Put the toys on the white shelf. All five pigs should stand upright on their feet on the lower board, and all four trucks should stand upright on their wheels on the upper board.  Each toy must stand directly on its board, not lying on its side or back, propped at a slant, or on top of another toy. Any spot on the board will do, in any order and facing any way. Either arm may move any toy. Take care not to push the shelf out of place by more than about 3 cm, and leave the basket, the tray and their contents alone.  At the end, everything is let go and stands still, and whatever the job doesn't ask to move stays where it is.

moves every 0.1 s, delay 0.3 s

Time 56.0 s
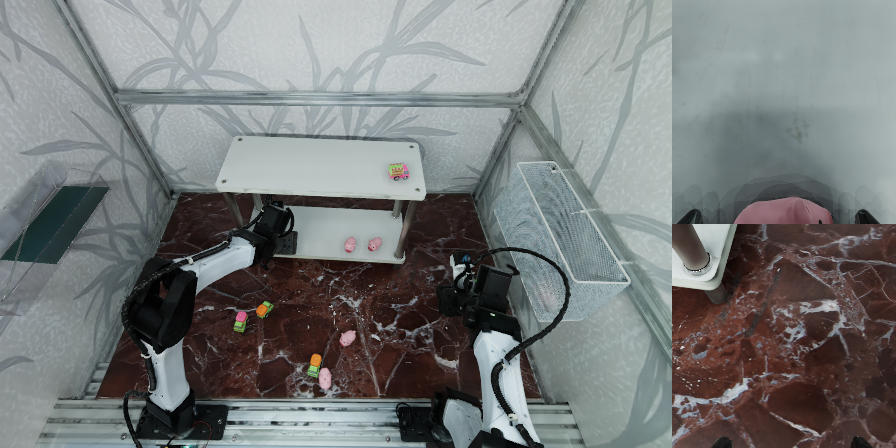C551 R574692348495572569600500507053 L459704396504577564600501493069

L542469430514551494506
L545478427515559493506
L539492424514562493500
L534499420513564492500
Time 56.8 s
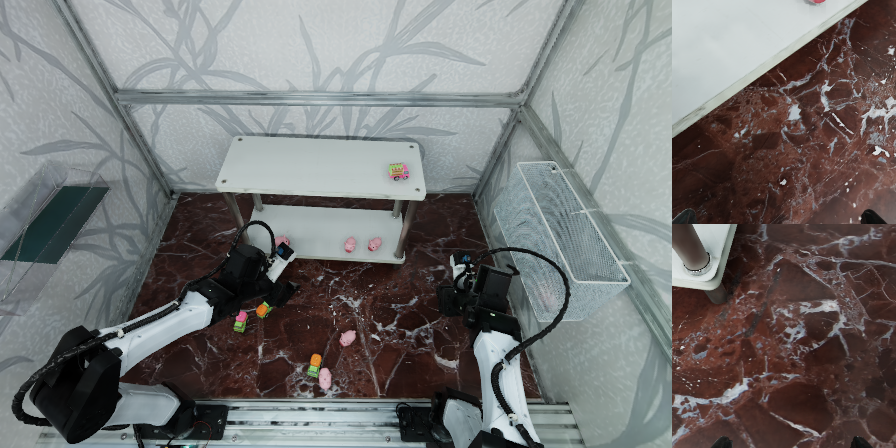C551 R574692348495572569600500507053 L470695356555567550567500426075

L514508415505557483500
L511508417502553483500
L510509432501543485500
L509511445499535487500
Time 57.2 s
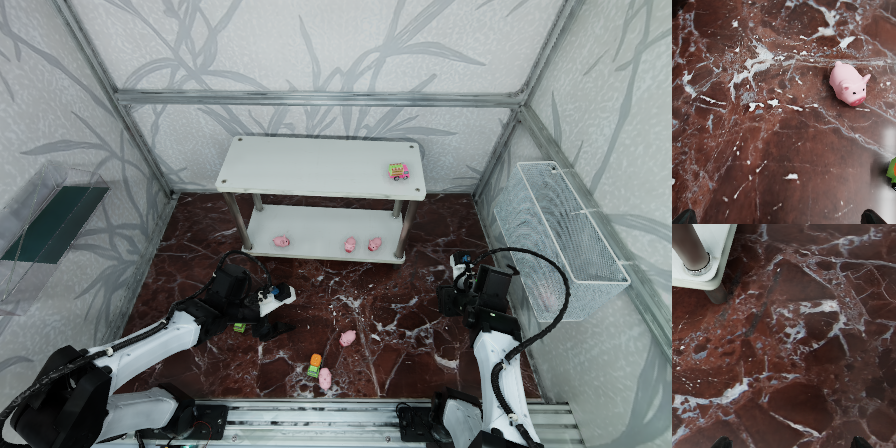C551 R574692348495572569600500507053 L473701333579559515519500402075

L508512460496522492500
L507512470494513496500
L504506478494507497500
L502502483495505496500
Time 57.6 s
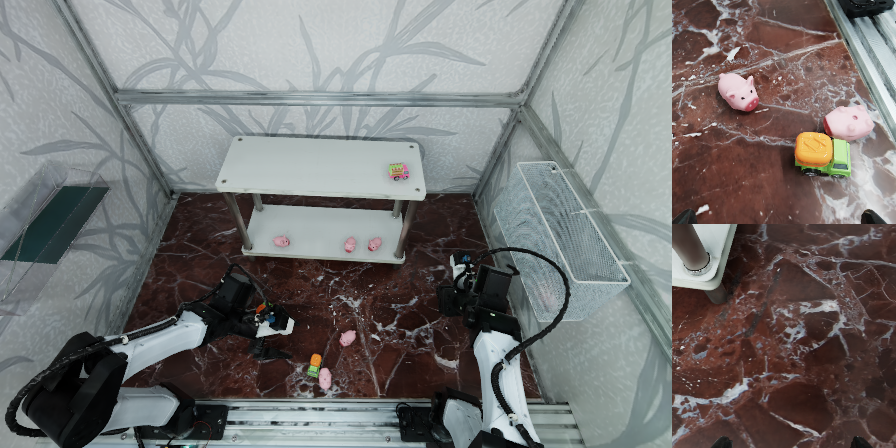C551 R574692348495572569600500507053 L476705319584552486482503402075

L500501486495504496500
L499501485494504496500
L499501485494504497500
L499501485494503497500
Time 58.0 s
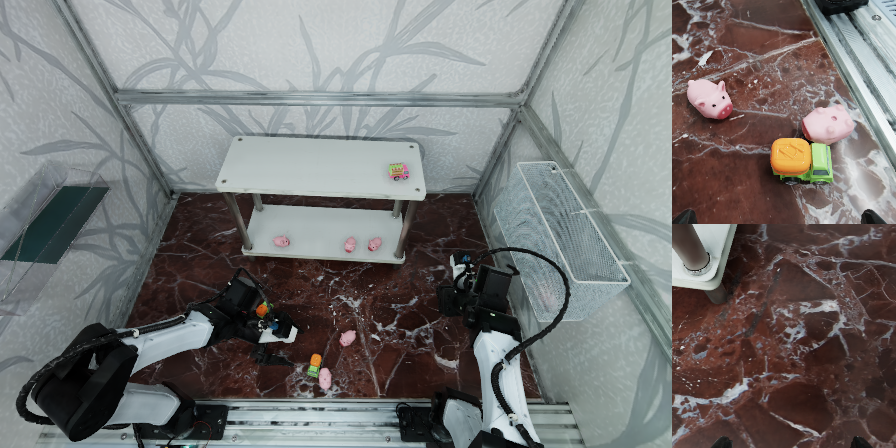C551 R574692348495572569600500507053 L478707316583552481476503403075

L499500487495503497500
L500499490496503497500
L501497495498502498500
L501498497
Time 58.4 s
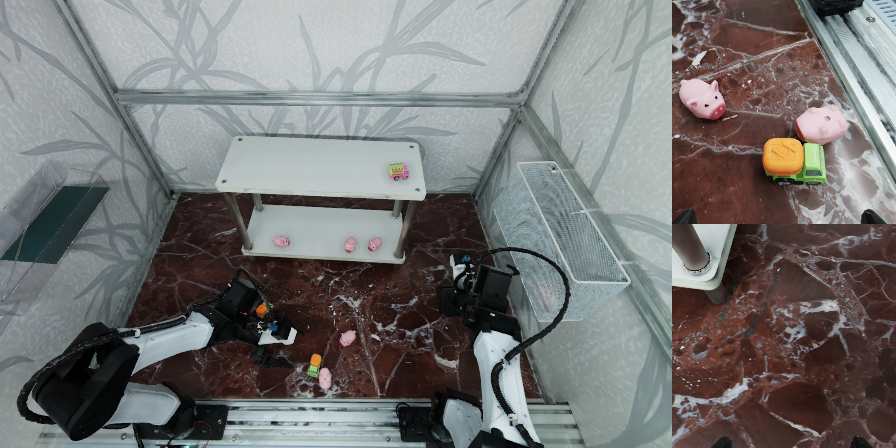C551 R574692348495572569600500507053 L477707315583551480476501403075

hold
hold
hold
hold
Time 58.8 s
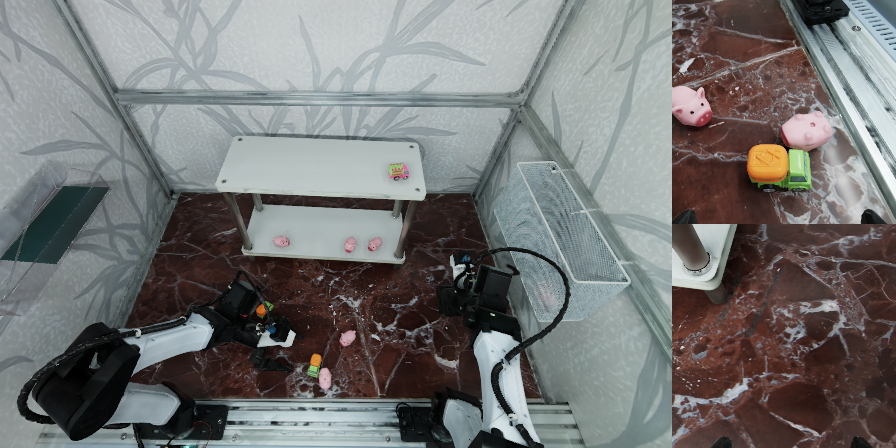C551 R574692348495572569600500507053 L477707312584548476473499404075

L504502504501498500500
L508503508502496499500
L516509507502495499500
L522515507503494499500
L525520505503495500500
L527520507504495500500
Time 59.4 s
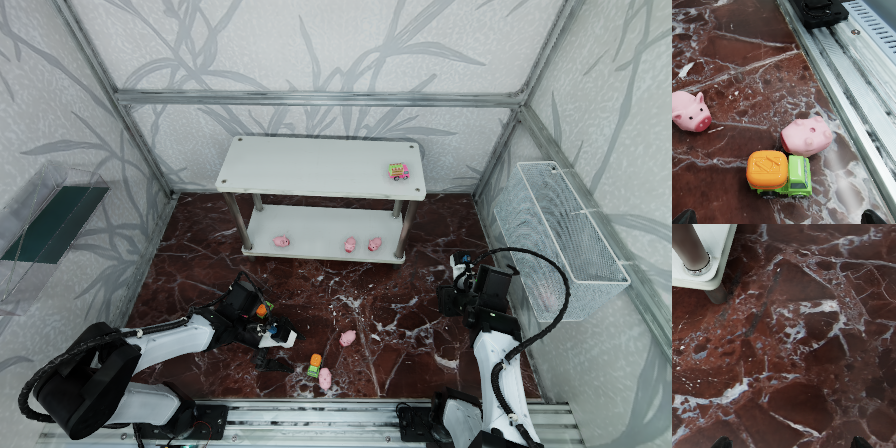C551 R574692348495572569600500507053 L479707312585547476473499404075

L524516509504495499500
L521513509505495499500
L514509508504495500500
L510507507504496500500
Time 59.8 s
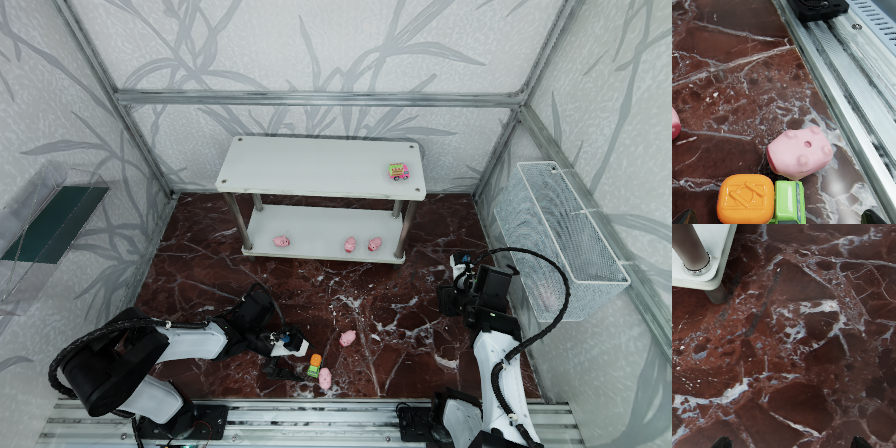C551 R574692348495572569600500507053 L485715308584547473472495404075

L506504508504496500495
L503504508504496501495
L502502509504497501491
L501502508503497501491
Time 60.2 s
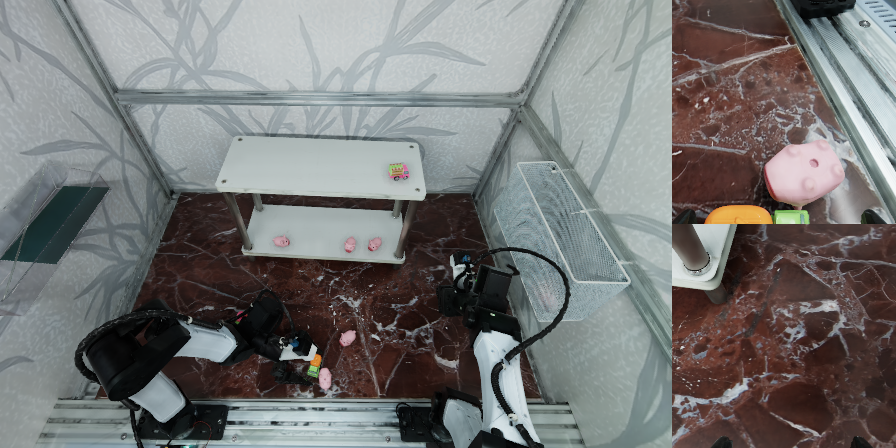C551 R574692348495572569600500507053 L489718307584547473472495404075

L501502508503497501491
L501502508503497501491
L501502508503497501491
L501501506502498500491
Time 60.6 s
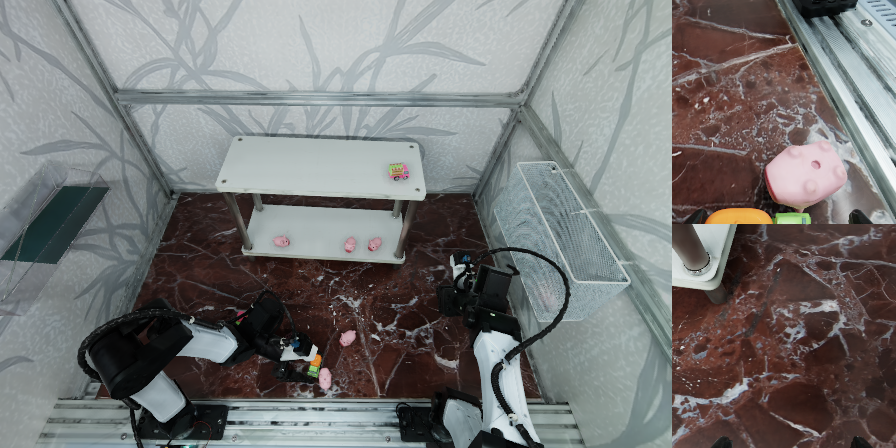C551 R574692348495572569600500507053 L490718307584547474472496404062

L501500505502498500491
L501499503501499499491
L501499501501500499491
L501499500500500500491
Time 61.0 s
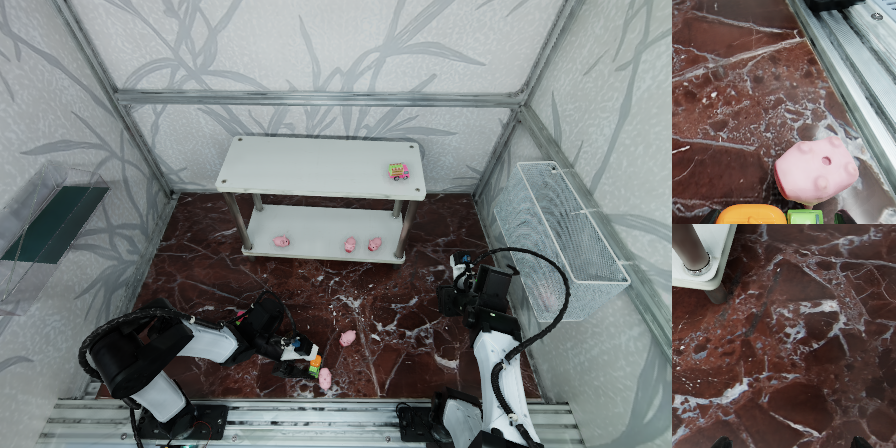C551 R574692348495572569600500507053 L490719308584549476474497403049

L500499499500500500495
L500500500499500500495
L495499497496499503495
L491498494492498507506
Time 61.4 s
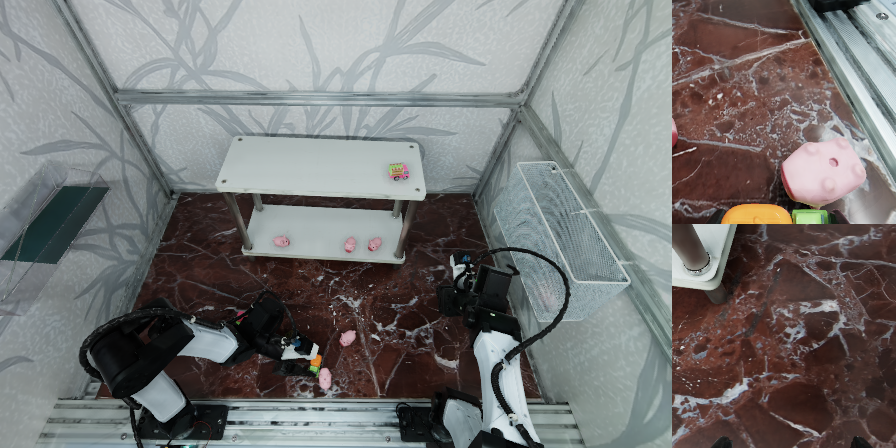C551 R574692348495572569600500507053 L490719309584549477475499403045

L485482501491493508500
L480468510491487509500
L477449528494480507500
L473441538495475506500
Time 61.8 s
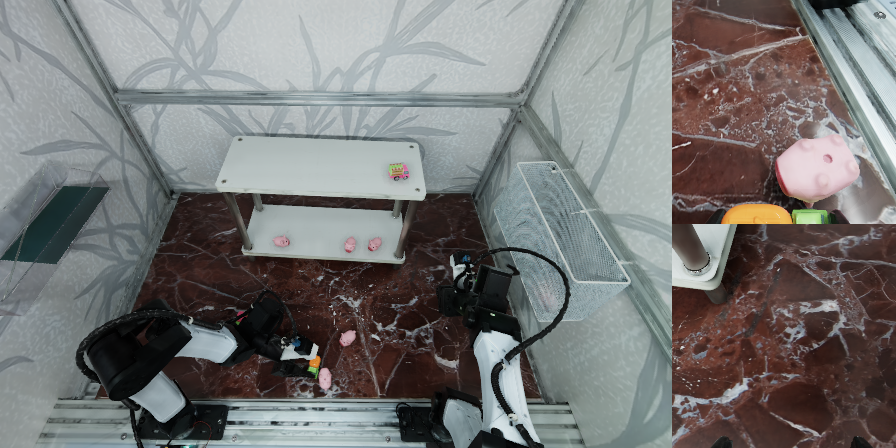C551 R574692348495572569600500507053 L489719308583550476476495403045

L470439542495472506500
L468440543494470505500
L468441543494469505500
L467440544495468504500
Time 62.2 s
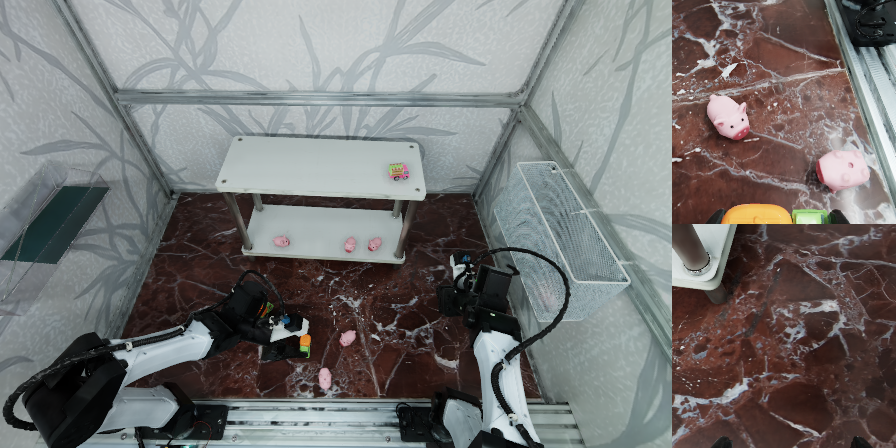C551 R574692348495572569600500507053 L483701319586551494496494400046

L467437544496468504500
L467435545497467504500
L466434544497466503500
L465435544498465503500
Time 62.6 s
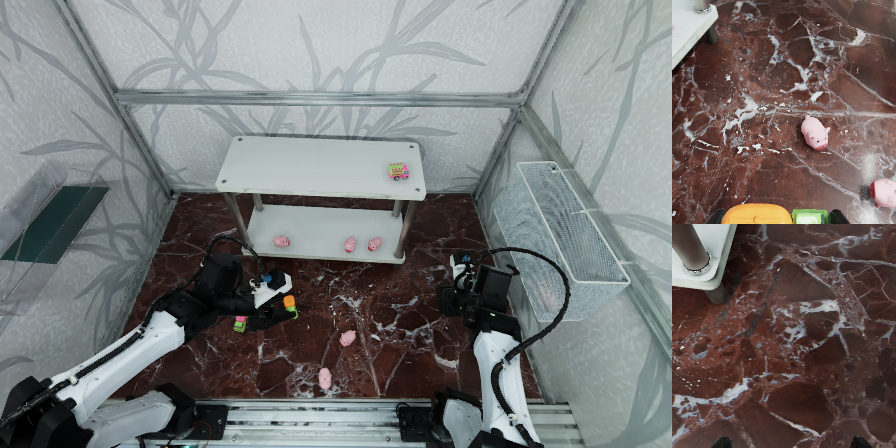C551 R574692348495572569600500507053 L475679335583553520528494404046

L463438545497464503500
L462440546496464504500
L460440546497462504500
L458441545498461504500
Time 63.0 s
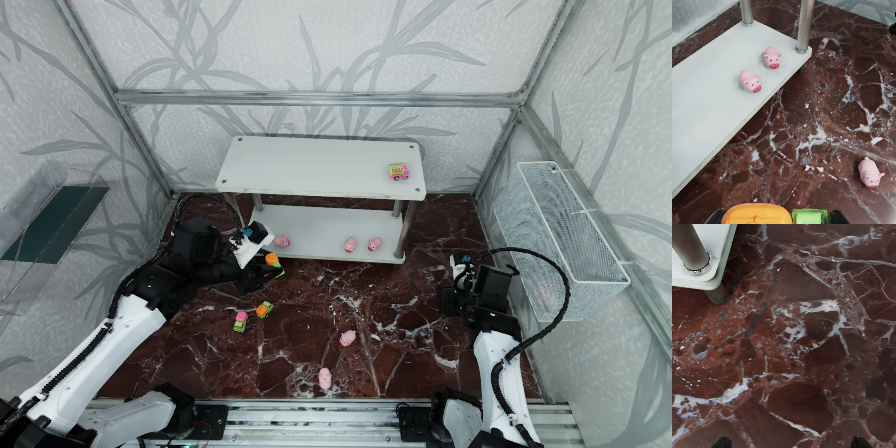C551 R574692348495572569600500507053 L466656350571552547557496418046

L456444547499460503500
L455446550500459503500
L457454560503459501500
L461462567506460499500
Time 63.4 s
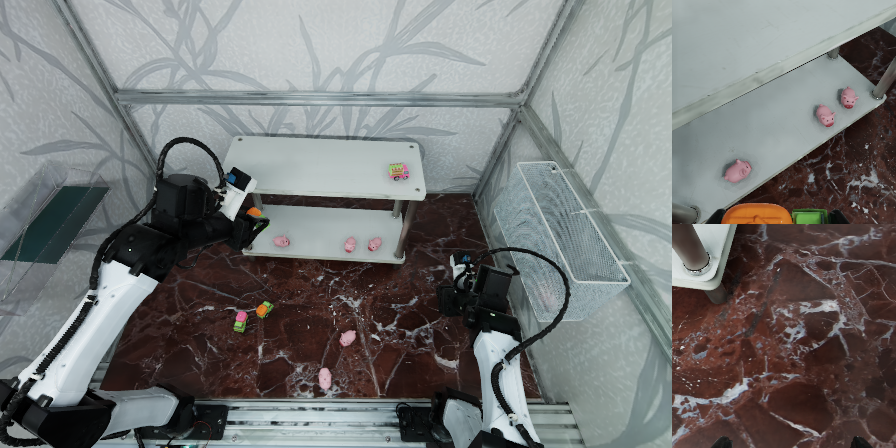C551 R574692348495572569600500507053 L459637364553554565579497438046

L467484566507466499500
L473499563509472498500
L481514544507482499500
L489515532507489499500
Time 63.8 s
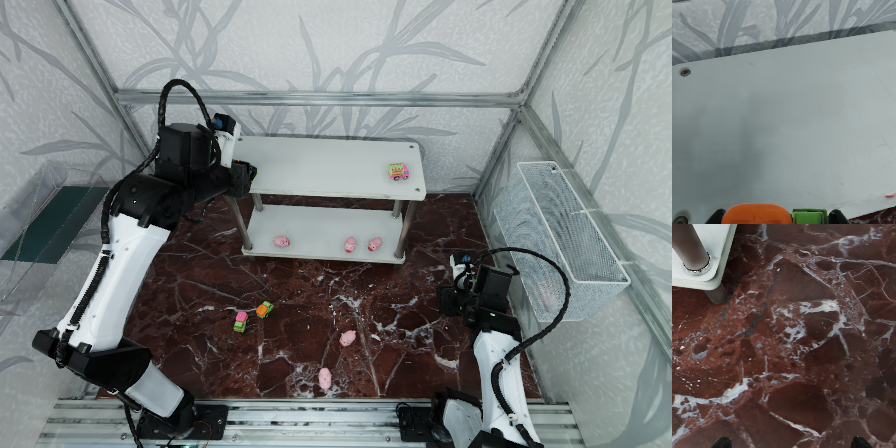C551 R574692348495572569600500507053 L451620387523550583597498474046

L493516516504494500500
L495512506502497501500
L494501502503497500500
L493498498
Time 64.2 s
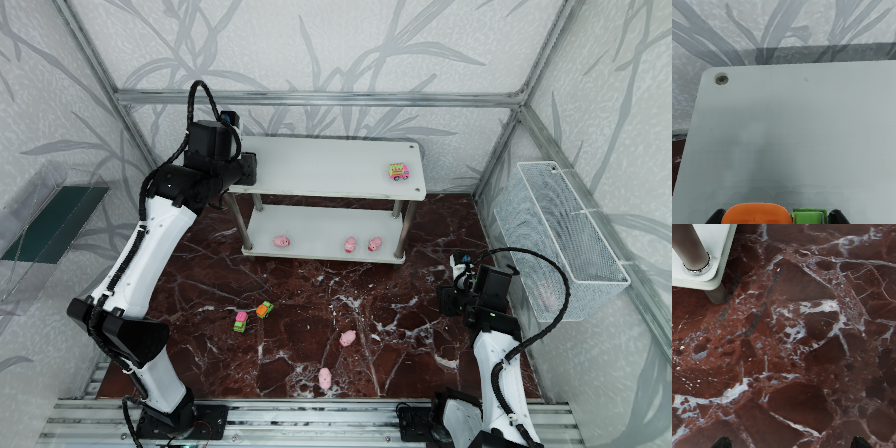C551 R574692348495572569600500507053 L447630401509551585599500490046

L493498496
L492498496
L492498496
L493498496
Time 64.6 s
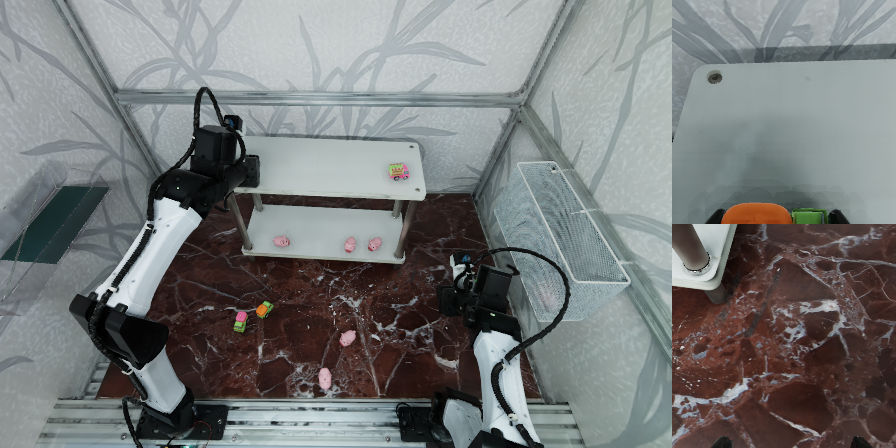C551 R574692348495572569600500507053 L448632403509549587600499491046

L494498496
L496498497
L498498497
L499498498
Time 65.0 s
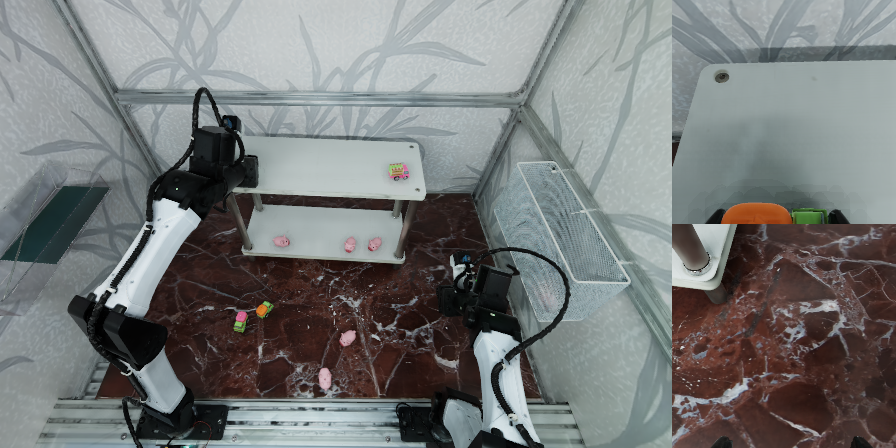C551 R574692348495572569600500507053 L446632403507549587600500492046

L500498499
L501498499
L501498500
L501498500
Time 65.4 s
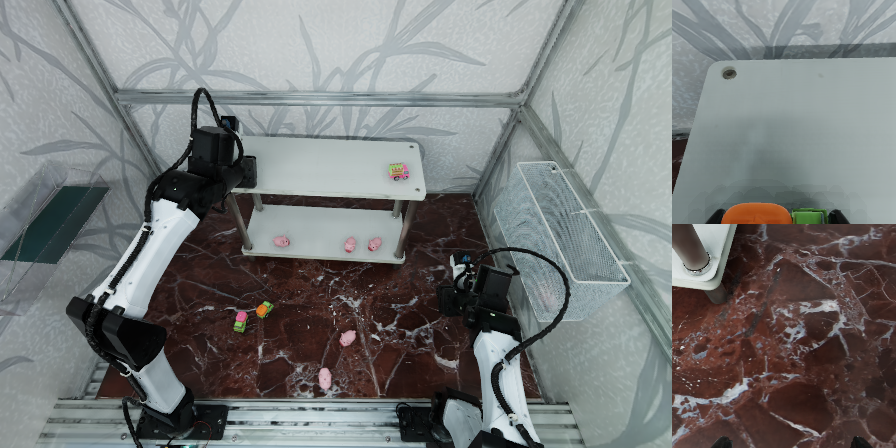C551 R574692348495572569600500507053 L445632402506550587600500493046

L501498500
L501498500
L501498500
L501498500
L501498500
L501498500
L501498500
hold
L501498500
L501498500
hold
L501498500500501500525
L500498500500501500525
L501498500500501500515
L501497501
L501497501
